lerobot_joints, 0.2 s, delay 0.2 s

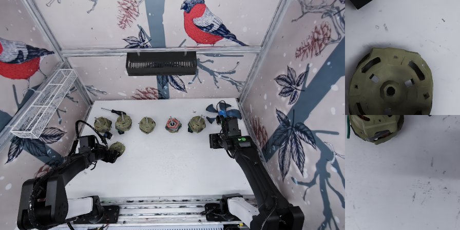R joints 5 62 55 -46 1 0, 290 -279 186, 57 5 -82, 8 -100 0, 64. L joints 10 75 30 -11 21 24, 303 290 59, 56 -26 -79, -38 -92 3, 91. Camera -121 -56 880, 64 0 -77, -2 -100 -1
{"right_j1.pos": 5.1, "right_j2.pos": 62.4, "right_j3.pos": 54.5, "right_j4.pos": -46.1, "right_j5.pos": 0.8, "right_j6.pos": 0.3, "right_grip.pos": 69, "left_j1.pos": 9.6, "left_j2.pos": 75.1, "left_j3.pos": 30.4, "left_j4.pos": -11.3, "left_j5.pos": 21.1, "left_j6.pos": 23.7, "left_grip.pos": 98}

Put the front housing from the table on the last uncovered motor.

{"right_j1.pos": 5.1, "right_j2.pos": 62.4, "right_j3.pos": 54.5, "right_j4.pos": -46.1, "right_j5.pos": 0.8, "right_j6.pos": 0.3, "right_grip.pos": 70, "left_j1.pos": 7.1, "left_j2.pos": 81.0, "left_j3.pos": 31.5, "left_j4.pos": -2.2, "left_j5.pos": 18.2, "left_j6.pos": 19.9, "left_grip.pos": 100}
